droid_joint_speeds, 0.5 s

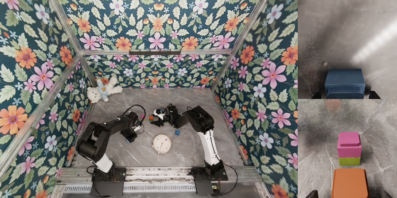R joints 27 133 61 44 -50 -22, 385 31 20, 16 94 -31, 98 -17 -1, 66. L joints -24 94 48 -44 1 18, 229 200 17, -1 0 -100, -68 -73 1, 54. Camera -118 62 886, 64 0 -77, -1 -100 0

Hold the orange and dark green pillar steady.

[0.00, 0.00, -0.01, 0.01, 0.00, 0.01, 0.28, 0.00, 0.00, 0.00, 0.00, 0.00, 0.00, 0.43]
